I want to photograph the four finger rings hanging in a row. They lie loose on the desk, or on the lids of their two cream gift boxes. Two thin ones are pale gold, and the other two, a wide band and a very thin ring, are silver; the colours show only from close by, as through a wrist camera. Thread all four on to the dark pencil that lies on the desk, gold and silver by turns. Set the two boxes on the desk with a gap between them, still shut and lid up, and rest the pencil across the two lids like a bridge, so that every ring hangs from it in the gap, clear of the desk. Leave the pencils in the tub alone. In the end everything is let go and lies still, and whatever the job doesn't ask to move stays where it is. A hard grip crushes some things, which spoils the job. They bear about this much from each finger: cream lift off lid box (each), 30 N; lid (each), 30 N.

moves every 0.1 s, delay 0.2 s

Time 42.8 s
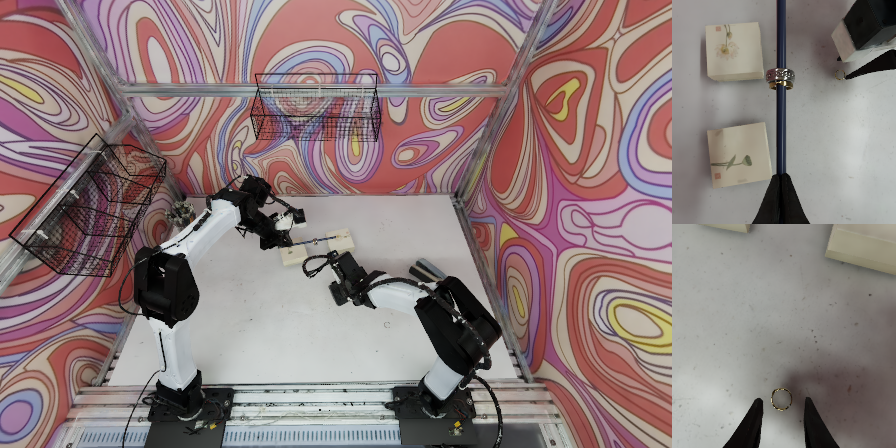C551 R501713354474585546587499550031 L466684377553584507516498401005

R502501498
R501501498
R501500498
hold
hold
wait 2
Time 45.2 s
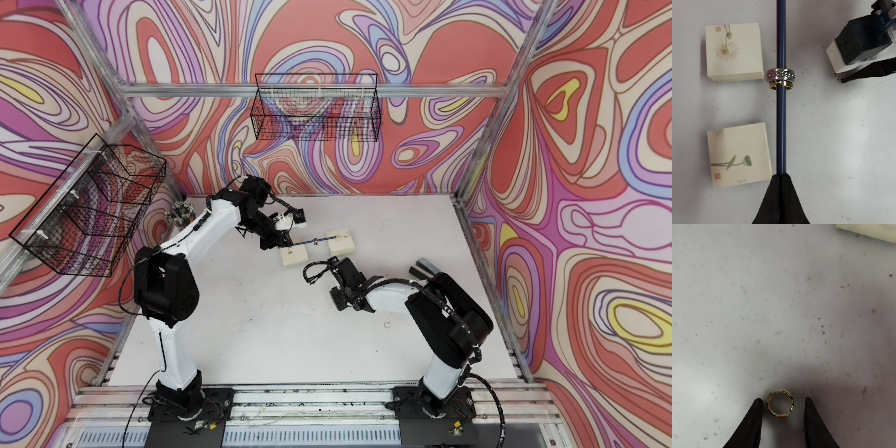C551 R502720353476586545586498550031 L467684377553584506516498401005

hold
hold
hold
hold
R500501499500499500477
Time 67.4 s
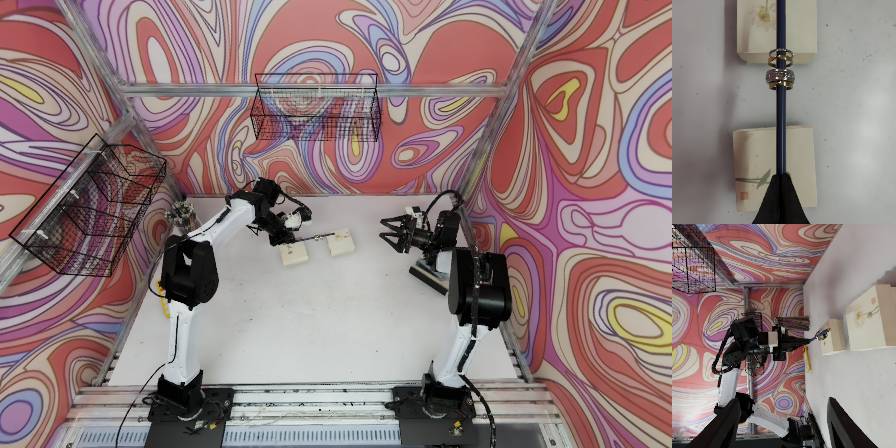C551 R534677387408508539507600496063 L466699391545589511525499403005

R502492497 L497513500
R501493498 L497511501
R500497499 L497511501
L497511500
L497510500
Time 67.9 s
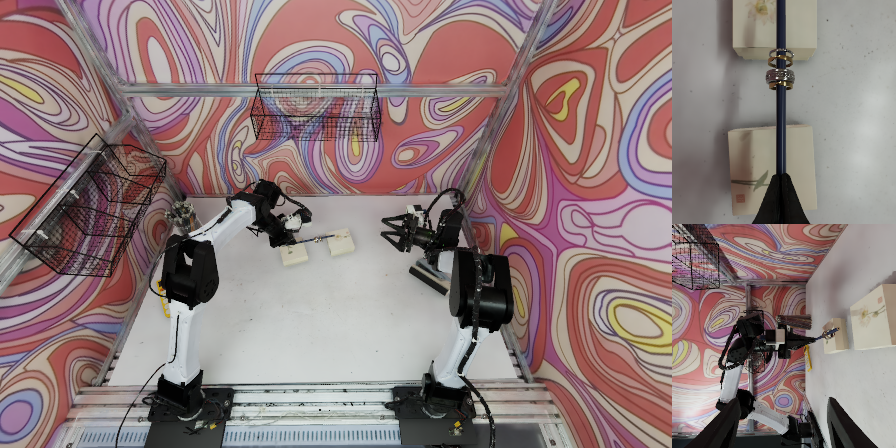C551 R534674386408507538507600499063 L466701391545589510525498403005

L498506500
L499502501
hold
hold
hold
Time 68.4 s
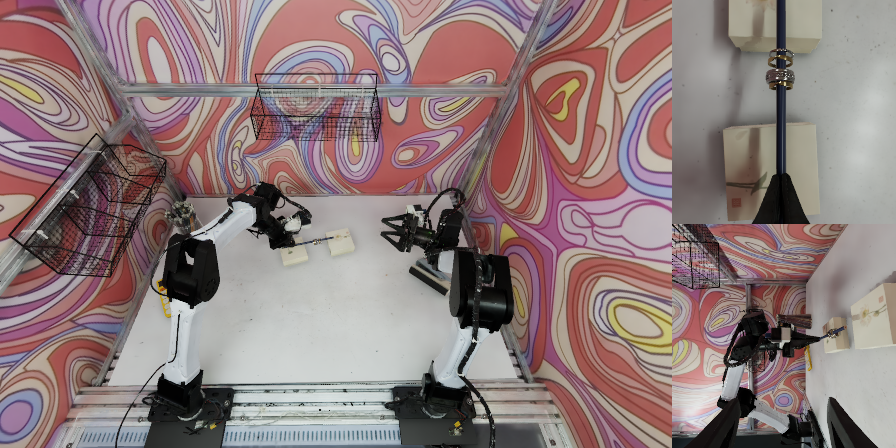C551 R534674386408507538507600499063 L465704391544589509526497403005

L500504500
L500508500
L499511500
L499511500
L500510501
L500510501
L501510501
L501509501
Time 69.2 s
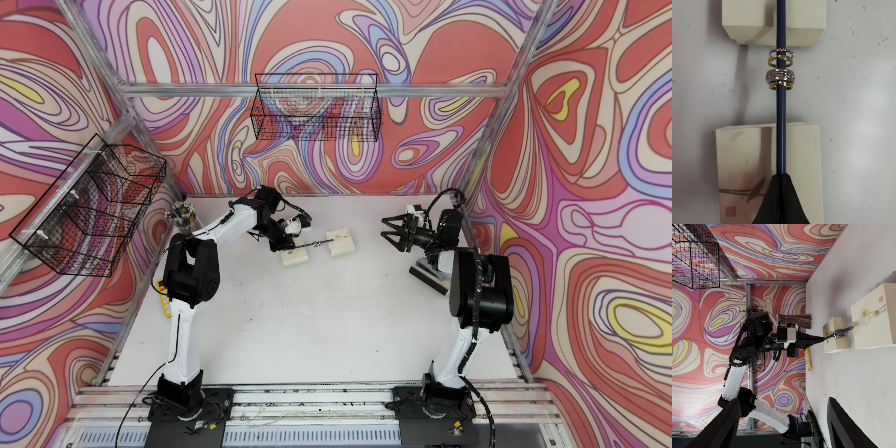C551 R534674386408507538507600499063 L465707391544589509526497403005

L500505501
L500502501
L500501500
hold
hold
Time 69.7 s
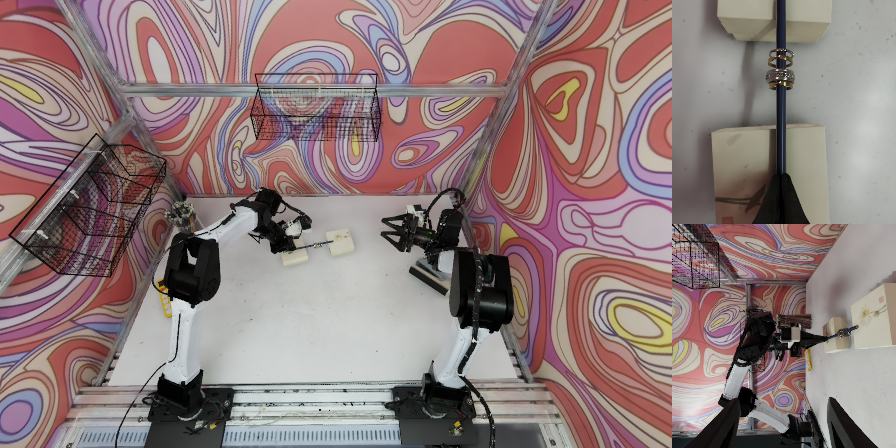C551 R534674386408507538507600499063 L465710391544589509526497403005

hold
hold
L500501499500501500514
L500500499500501500506
L500500499500501500519
L500499500500501500512
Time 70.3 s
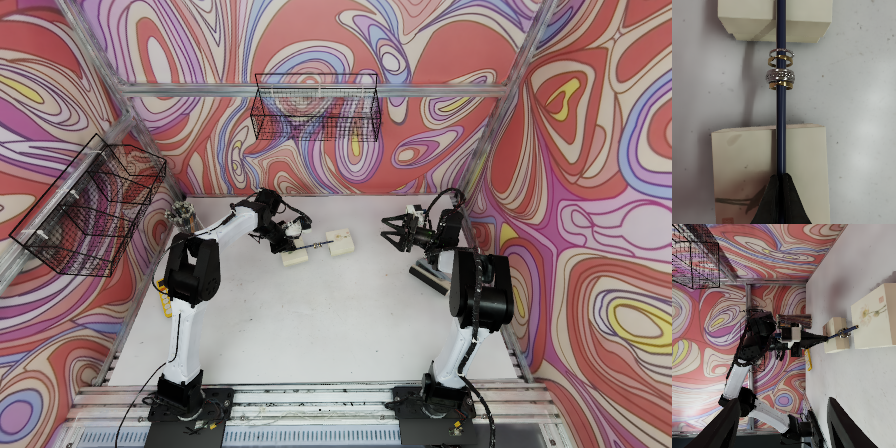C551 R534674386408507538507600499063 L465710391544589509526497403010

L500486499500501500509
L500474499
L491461492
L483452485
L474454475
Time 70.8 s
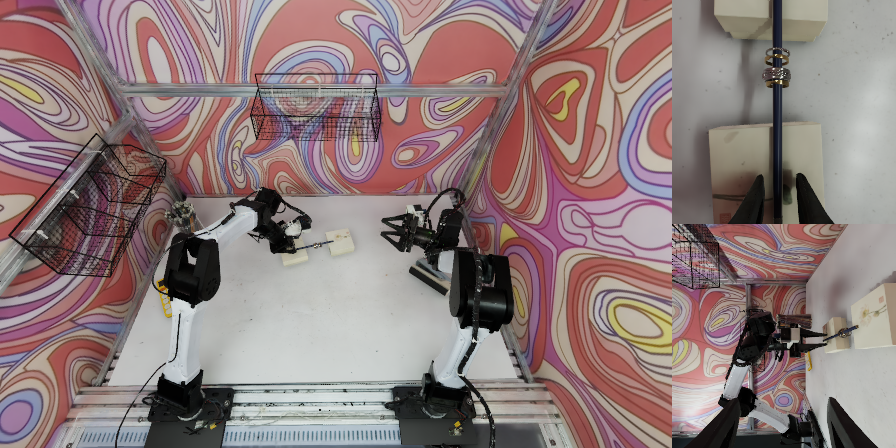C551 R534674386408507538507600499063 L465708390544589508526496403025

L471453471
L474459471503502499500
L484471478502502499500
L488477481501503498500
L491480483501503498500
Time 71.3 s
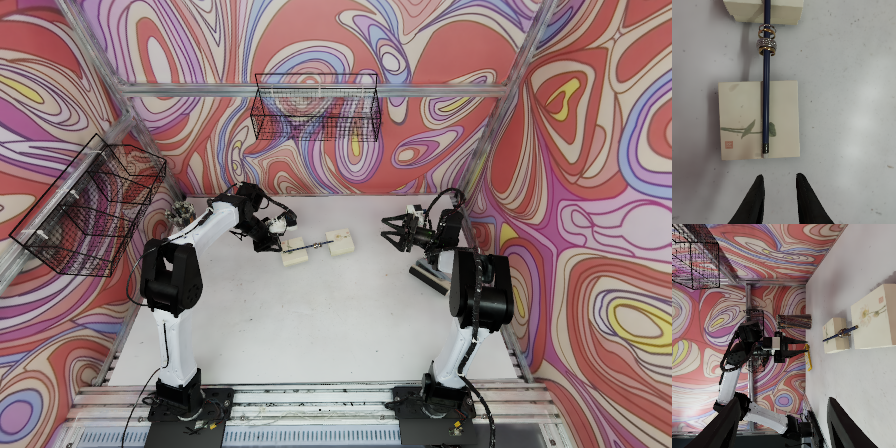C551 R534674386408507538507600499063 L454697383543590509527496404025

L490479482501502498500
L492475484503502497500
L495475486503502497500
L496477488503502497500
L497479489502502497500
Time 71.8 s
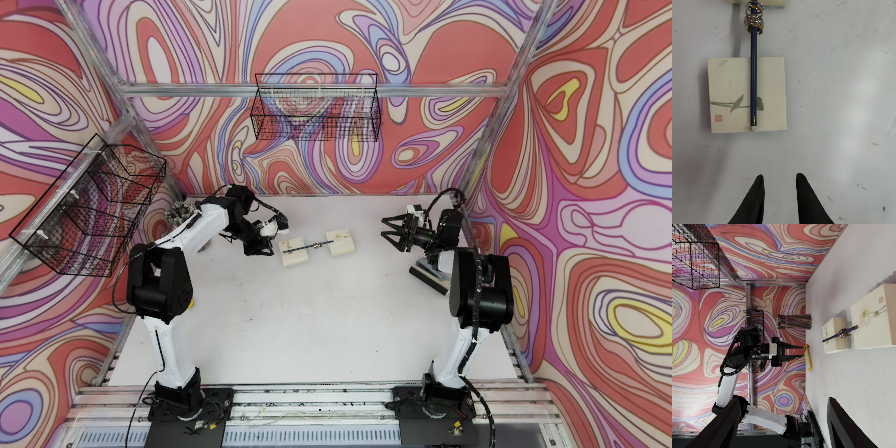C551 R534674386408507538507600499063 L449696379542590507527495404025

L497481488502502497500
L498480488502502497500
L499480489502502497500
L501481491502502497500
L502483493502502497500
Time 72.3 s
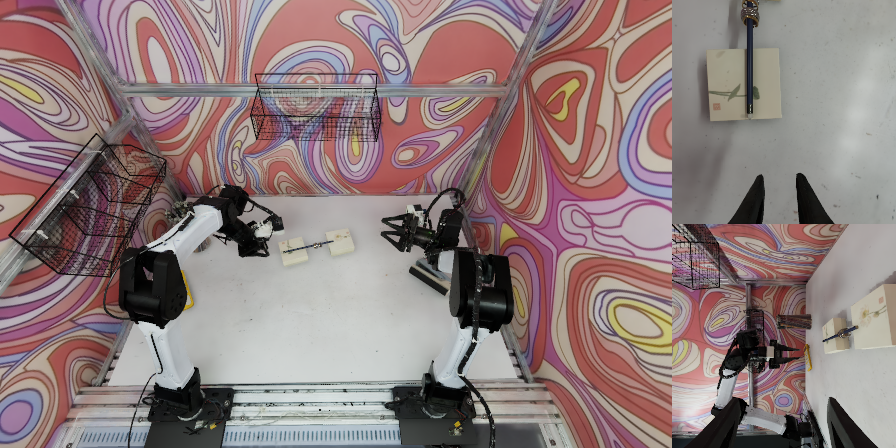C551 R534674386408507538507600499063 L446693376542590508527496404025

L503484493502502497500
L503484493502501497500
L503484493502501497500
L503483494502501497500
L503485496502501497500
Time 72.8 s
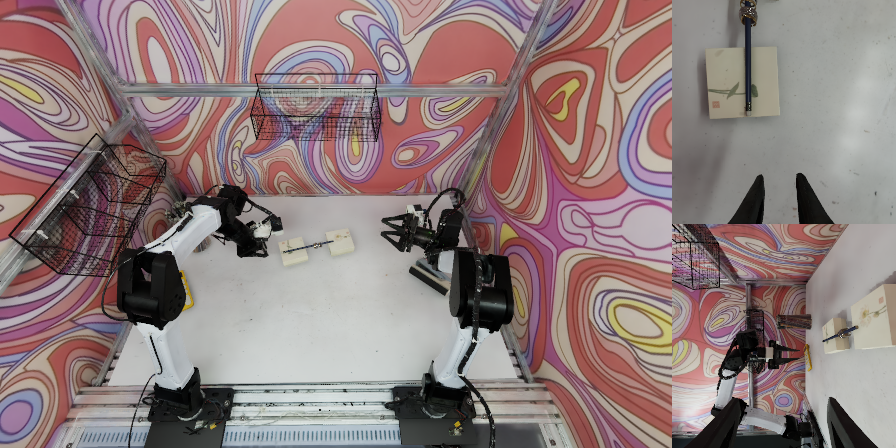C551 R534674386408507538507600499063 L446692376542590508526496404025

L503491497
L501497499
L501499500
L500500501
hold
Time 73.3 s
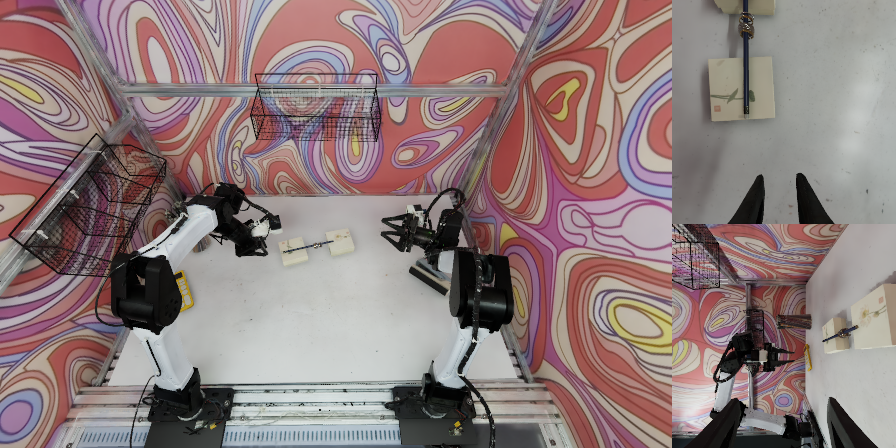C551 R534674386408507538507600499063 L447688374545589509525497403025

hold
hold
hold
hold
hold
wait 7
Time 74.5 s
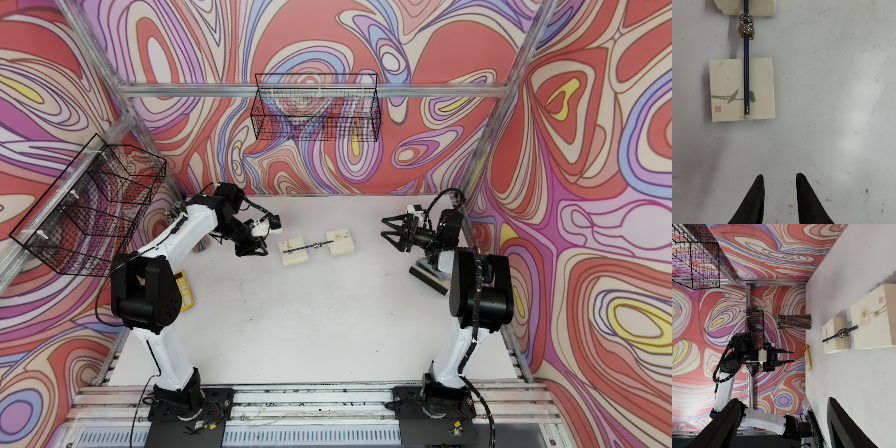C551 R534674386408507538507600499063 L447688374545589509525497403025

hold
hold
hold
hold
hold
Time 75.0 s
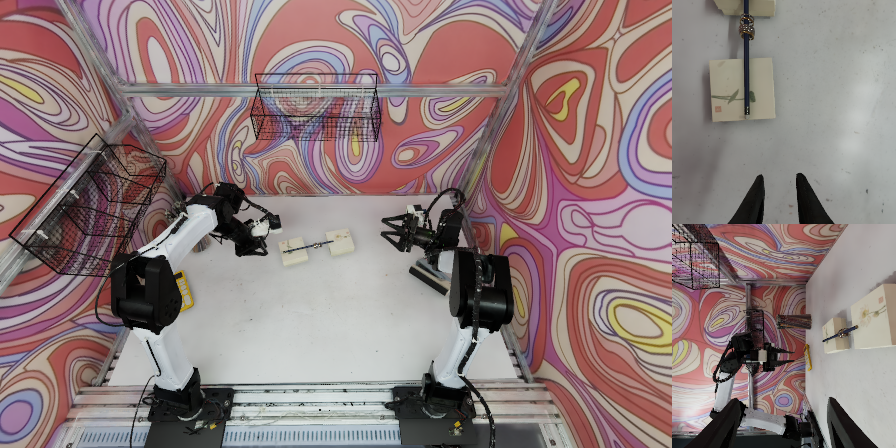C551 R534674386408507538507600499063 L447688374545589509525497403025

hold
hold
hold
hold
hold
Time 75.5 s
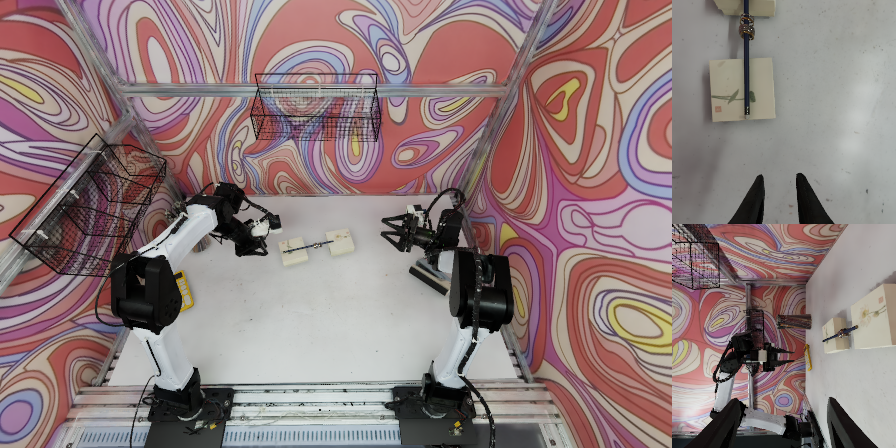C551 R534674386408507538507600499063 L447688374545589509525497403025

done
